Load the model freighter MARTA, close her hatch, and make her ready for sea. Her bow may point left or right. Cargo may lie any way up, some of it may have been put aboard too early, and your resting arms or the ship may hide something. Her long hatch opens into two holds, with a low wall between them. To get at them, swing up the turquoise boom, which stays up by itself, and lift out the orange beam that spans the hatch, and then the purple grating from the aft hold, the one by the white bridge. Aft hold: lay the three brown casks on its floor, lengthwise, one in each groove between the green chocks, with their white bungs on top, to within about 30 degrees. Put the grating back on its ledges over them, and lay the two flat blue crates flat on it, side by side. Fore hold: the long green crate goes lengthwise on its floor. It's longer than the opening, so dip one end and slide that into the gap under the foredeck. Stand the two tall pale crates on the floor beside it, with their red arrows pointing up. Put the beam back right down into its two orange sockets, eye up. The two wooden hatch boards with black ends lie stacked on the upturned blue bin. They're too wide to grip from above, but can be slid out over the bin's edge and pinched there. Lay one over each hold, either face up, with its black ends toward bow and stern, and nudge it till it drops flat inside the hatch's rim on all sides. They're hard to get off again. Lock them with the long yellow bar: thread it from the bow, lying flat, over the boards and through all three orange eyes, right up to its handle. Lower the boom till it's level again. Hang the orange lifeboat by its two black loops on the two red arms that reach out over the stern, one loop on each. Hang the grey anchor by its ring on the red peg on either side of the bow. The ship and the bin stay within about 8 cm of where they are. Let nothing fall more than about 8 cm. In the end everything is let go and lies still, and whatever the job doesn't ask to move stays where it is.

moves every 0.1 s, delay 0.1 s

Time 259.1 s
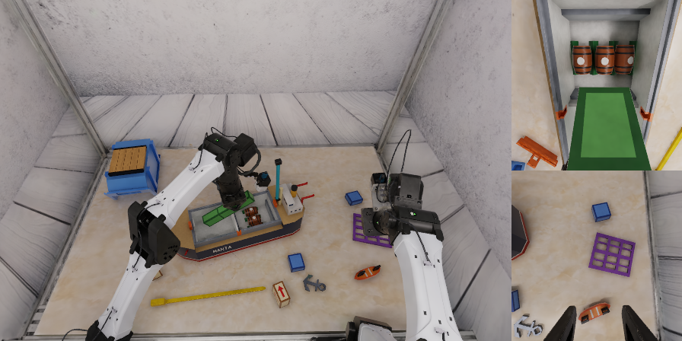C549 R576668351512583554599488498045 L481683373507600505529503404026

L495497494
L495498494
L495498494
L495498494
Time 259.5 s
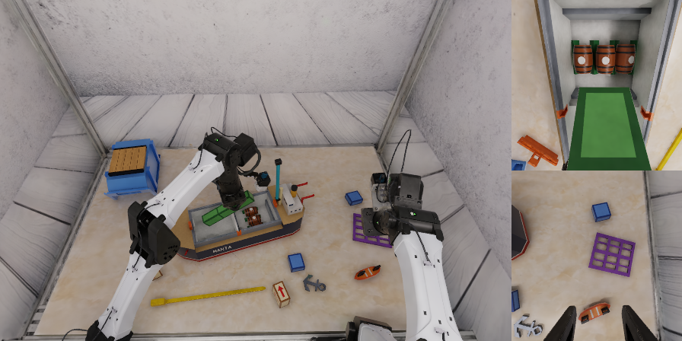C549 R576668351512583554599488498045 L481683373506600505529503404026

L495498494
L495498494
L496498494
L496498494
L495498494
L496501495498500500490
L496503496499500499490
L491507494498500499490
L491506498500500496490
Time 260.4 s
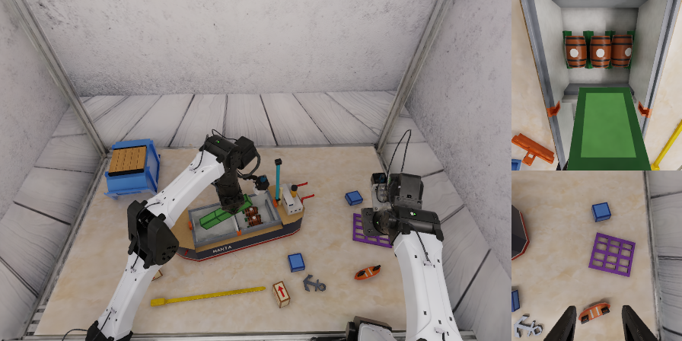C549 R576668351512583554599487498045 L477686369501600499529498404026

L495508506504500494490
L503512514507500492490
L502519517506499494490
L500527516504499497490
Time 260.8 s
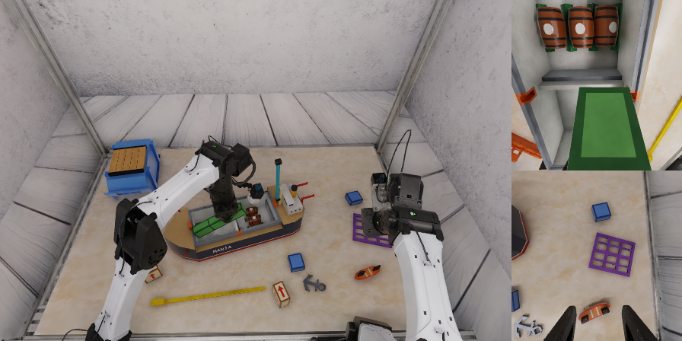C549 R576668351512583554599487498045 L475687365502600497528497404026

L497528515503499499490
L493525514502498501490
L489524513502498503490
L486522513502498505490
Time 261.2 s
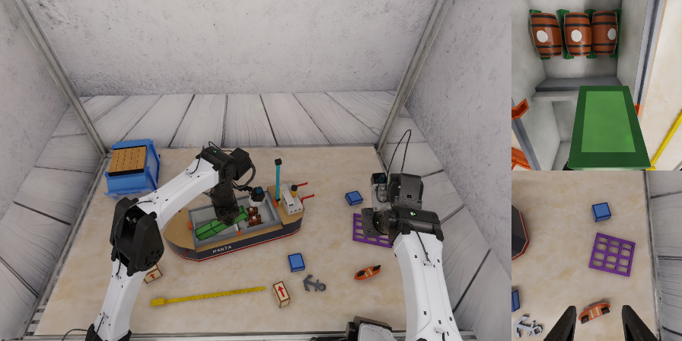C549 R576668351512583554599487498045 L476692364504600497528496404026

L484522512501498507490
L482521511501499508490
L481521511501499509490
L479523510500499511490
L477525510500499512490
L477525510500499512490
L476527509499499513490
L475528509499499514490
L475527509499499514490
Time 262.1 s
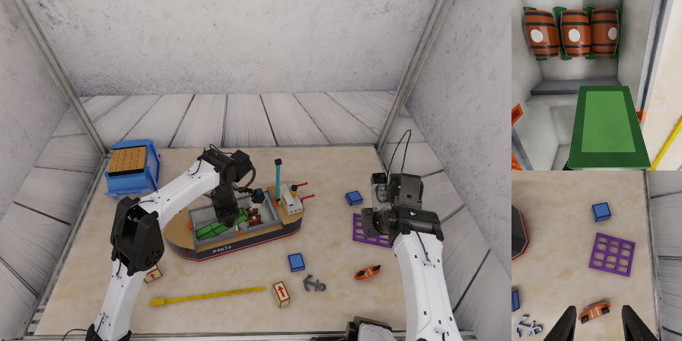C549 R576668351512583554599487498045 L476694365504600496528495404026

L475525509499499514490
L475522508500499513490
L475521508500499513490
L475520508500499513490
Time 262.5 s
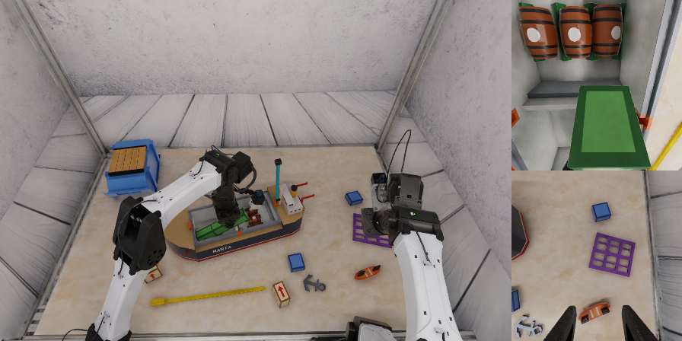C549 R576668351512583554599487498045 L476695365503600496528495404026

L475520508500499512490
L475520508500499512490
L475520508500499513490
L475520508500499513490
L475520508500499512490
L475520508500499512490
L475520508500499512490
L475520508500499512490
L500500500500500500490
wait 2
L497501502
L498501504501499502490
L500501506503499504490
L501501508504499505490
L501505512504499506490
L500510516504499505490
L499512520504499503490
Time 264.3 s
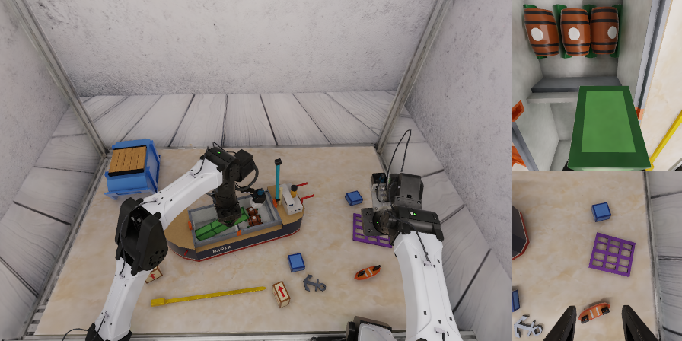C549 R576668351512583554599487498045 L476692364499600496529496404026

L500512523505499501490
L502512524506500499490
L502512526506499499490
L500513525507499498490
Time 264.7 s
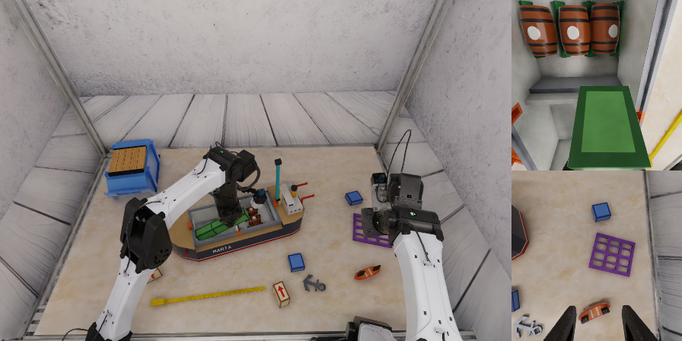C549 R576668351512583554599487498045 L476693364498600494529495404026

L498515524507499497490
L498515522507500497490
L498512522507500496490
L497506521507500496490
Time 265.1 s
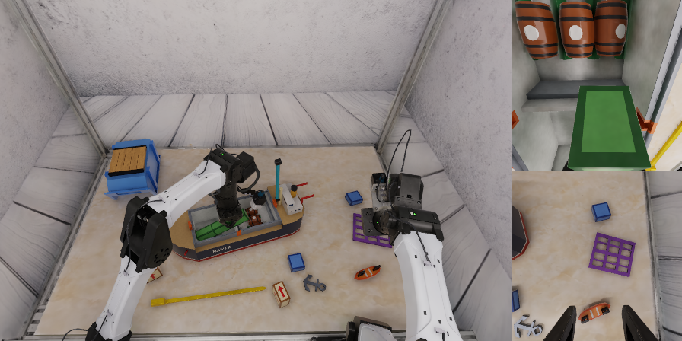C549 R576668351512583554599487498045 L476696365498600494529495404026

L498503520507500496490
L498501519507500497490
L498501519507500497490
L498501519507500497490
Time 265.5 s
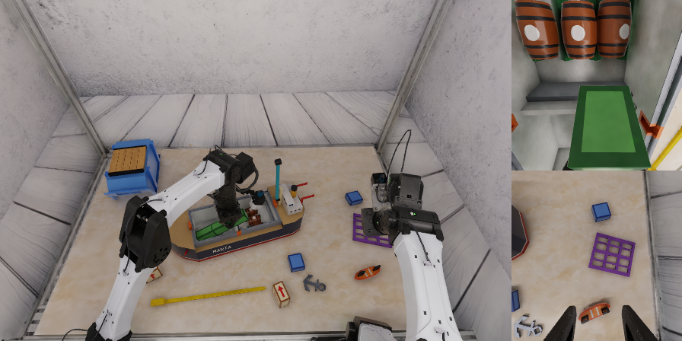C549 R576668351512583554599487498045 L476697366499600494529495405026

L498501519507500497490
L499501518507500498490
L500500515507500499490
L501499511506501499490
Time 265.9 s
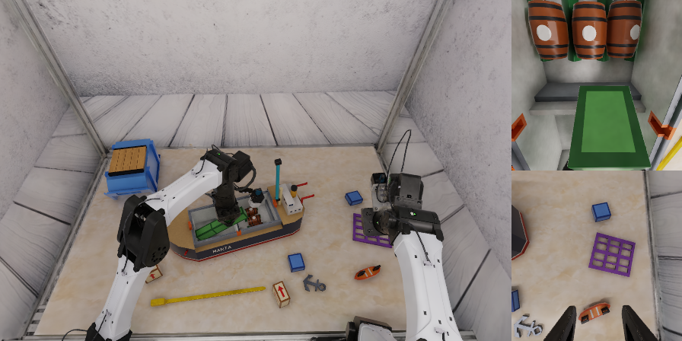C549 R576668351512583554599487498045 L475697369501600497530497405026

L503498508504501499490
L511496505503501496490
L515495503503501494490
L514495502502500494490
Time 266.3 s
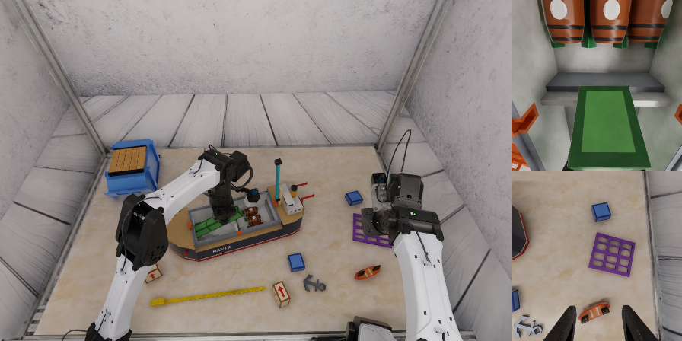C549 R576668351512583554599487498045 L471698371496600499530500405026

L512496502501500495490
L510497499500500496490
L507498498
L504501497
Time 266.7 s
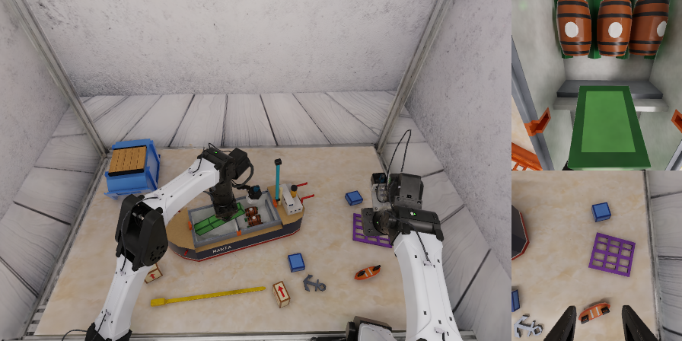C549 R576668351512583554599487498045 L474697372501600501530501405026

L502501497
L501501498
hold
hold
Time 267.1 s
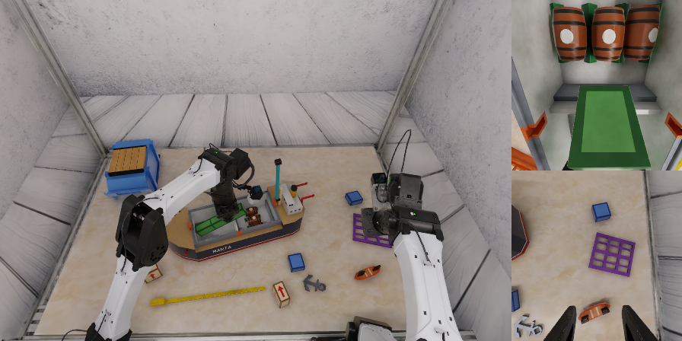C549 R576668351512583554599487498045 L475697371502600501530500404026

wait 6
L498501500
L496503498499500502490
L494504497499500504490
L492506496498500505490
L491508495498500506490
L489510495498500507490
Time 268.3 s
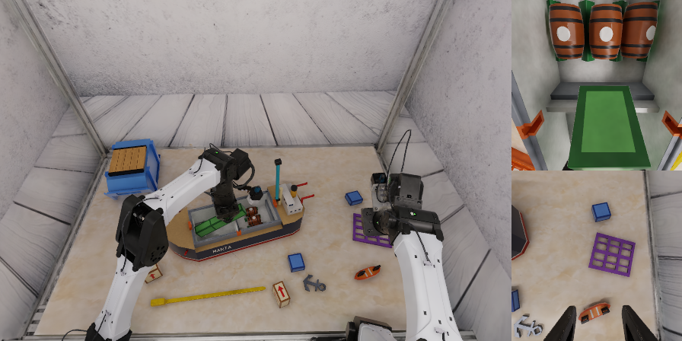C549 R576668351512583554599487498045 L474697370500600499530499405026

L488511495498501507490
L489511495498501506490
L488512495498500506490
L487511495498500506490
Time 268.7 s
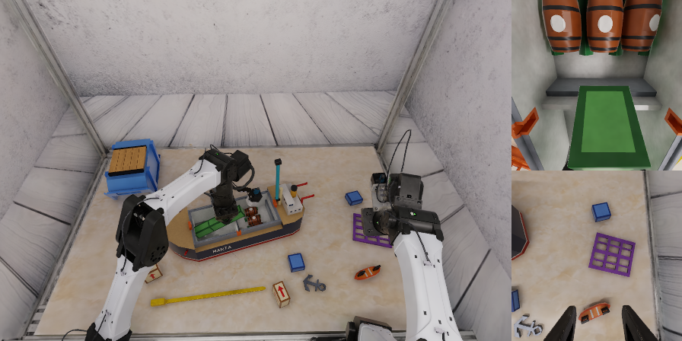C549 R576668351512583554599487498045 L473698369497600498530499405026

L488509496498500506490
L488508497499500505490
L488508497499501505490
L488508497499500505490
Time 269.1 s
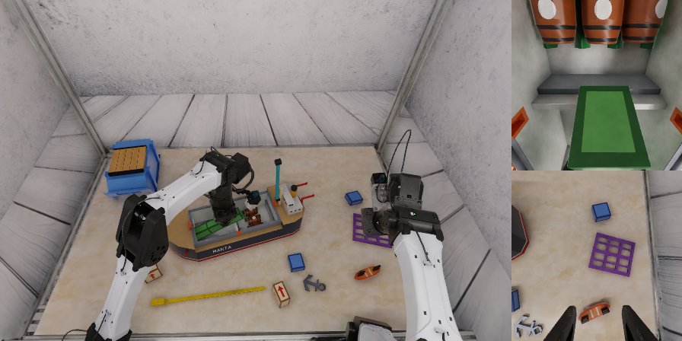C549 R576668351512583554599487498045 L471700368494600497530498405026

L490504500500500504490
L492502501
L492502501
L493502501
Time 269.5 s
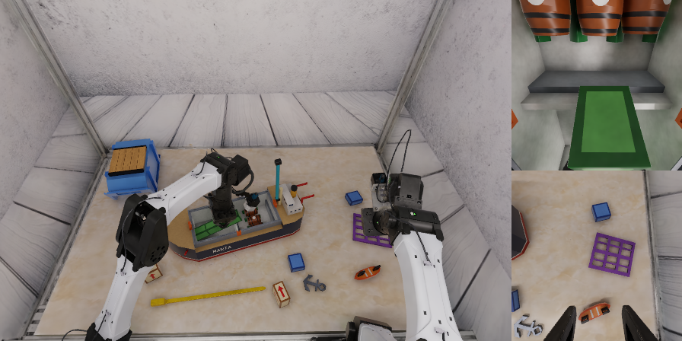C549 R576668351512583554599487498045 L470700368493600496530499405026

L493502500
L494502500
L495502500
L497501500
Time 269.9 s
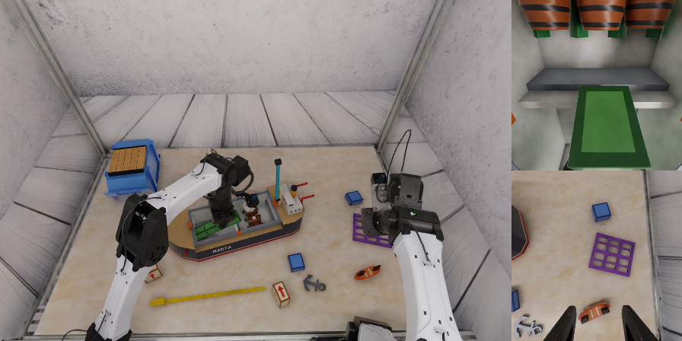C549 R576668351512583554599487498045 L469701368492600497530499405026

L498501499
hold
hold
hold
